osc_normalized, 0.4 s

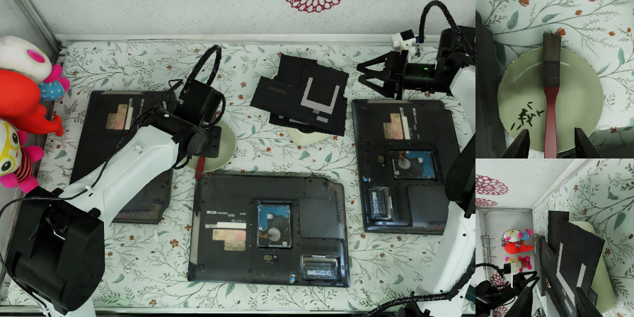R 542 -291 139, 39 85 -36, -5 -37 -93, 38. L 415 87 84, 40 -9 -91, -20 -98 1, 40. Camera 54 23 821, 39 -2 -92, -5 -100 0

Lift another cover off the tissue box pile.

[0.051, -0.046, -0.016, 0.057, 0.072, 0.006, 0.18, 0.000, 0.000, 0.000, 0.000, 0.000, 0.000, 0.10]
